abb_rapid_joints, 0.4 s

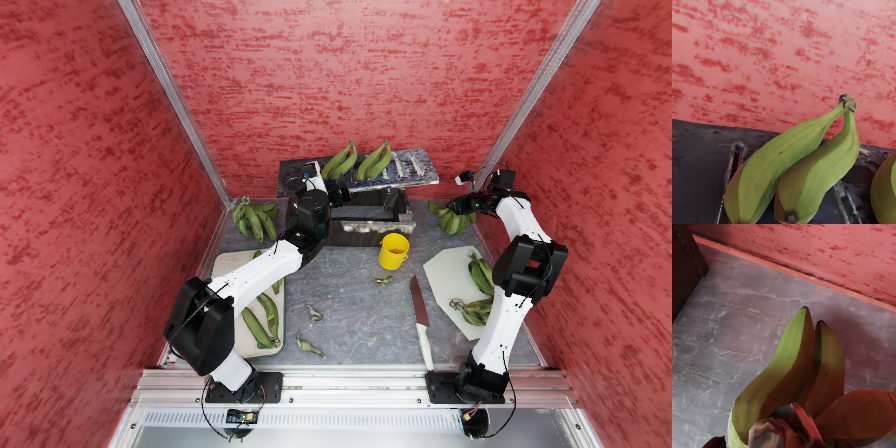R joints -18 131 120 -41 -29 -30, 576 -405 160, 65 29 -70, 39 -92 -1, 44. L joints -33 96 74 25 -29 -17, 476 86 358, 100 -8 4, -9 -95 30, 90. Camera -51 59 797, 63 -1 -77, 0 -100 1
T_ROB_R: MoveAbsJ [-18.3,131.1,120.3,-41.4,-29.3,-29.8], vmax, fine, tool0;
T_ROB_R: g_MoveTo 43.7;
T_ROB_L: MoveAbsJ [-33.3,95.7,73.7,24.8,-28.9,-16.8], vmax, fine, tool0;
T_ROB_L: g_MoveTo 89.9;

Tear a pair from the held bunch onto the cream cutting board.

T_ROB_R: MoveAbsJ [-18.1,131.9,121.3,-41.3,-28.6,-29.4], vmax, fine, tool0;
T_ROB_R: g_MoveTo 19.1;
T_ROB_L: g_MoveTo 90.4;
